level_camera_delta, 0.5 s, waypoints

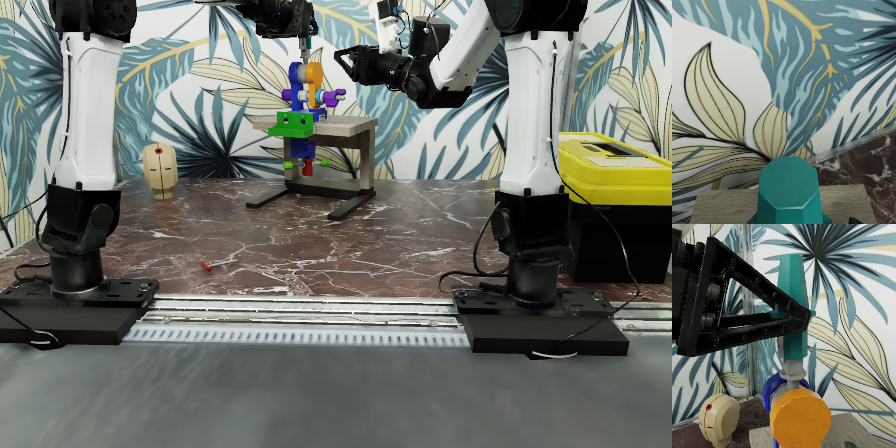R 22 32 1086, -75 -20 63, 64 1 77, 44. L -69 -16 1158, 43 27 86, 90 -2 -44, 56. Camera 354, 0 32 95, 100 0 0

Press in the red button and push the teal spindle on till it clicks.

R500501500500501499499 L501497502502501499501
